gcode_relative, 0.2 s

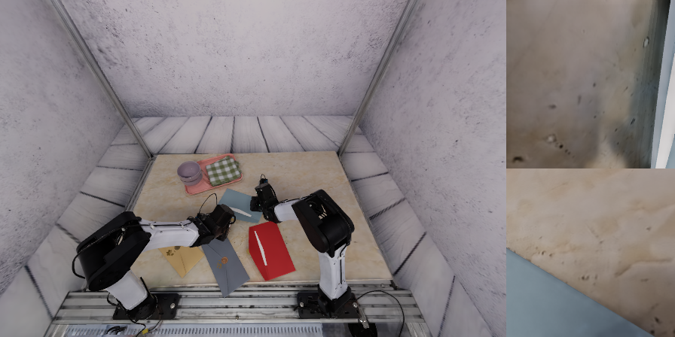R 411 -68 16, 60 34 -72, 11 -93 -34, 0. L 299 58 24, 55 -21 -81, 75 -31 59, 0. Camera -61 -59 802, 66 0 -75, 0 -100 -1

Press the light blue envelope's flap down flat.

T2 G91 G1 X7.2 Y-3.4 Z0.0
